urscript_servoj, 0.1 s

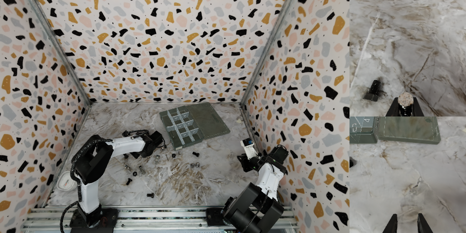R joints -45 66 38 -38 -40 -56, 246 -397 123, 68 24 -69, 33 -94 1, 25. L joints -41 113 70 -47 -50 -97, 343 177 68, 50 57 -65, 80 -59 10, 15. Camera -131 -47 883, 65 -2 -76, -1 -100 1
servoj([-0.7872, 1.1484, 0.6654, -0.6656, -0.7039, -0.9743]) # right
rq_move(188) # right
servoj([-0.7134, 1.9636, 1.2212, -0.8270, -0.8652, -1.6929]) # left
rq_move(214) # left

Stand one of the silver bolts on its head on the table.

servoj([-0.7263, 1.9930, 1.2165, -0.7668, -1.0840, -1.6179]) # left
rq_move(255) # left
